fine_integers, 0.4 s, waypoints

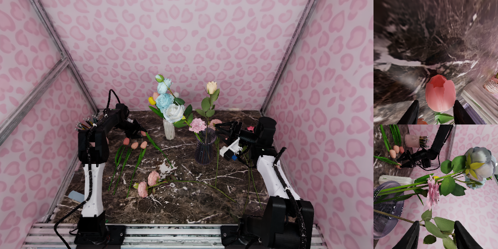R 335 -190 305, 41 91 -7, -4 10 99, 46. L 523 209 29, 15 -57 -81, 53 -64 55, 43. Camera -125 -67 885, 65 1 -76, 0 -100 -1
33475,-18981,30540,3607,20482,18720,4642,52348,20893,2949,23953,7610,-388,4324

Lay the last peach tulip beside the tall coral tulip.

33474,-18980,30540,3606,20482,18721,4746,52726,21526,7924,24323,7149,861,4380
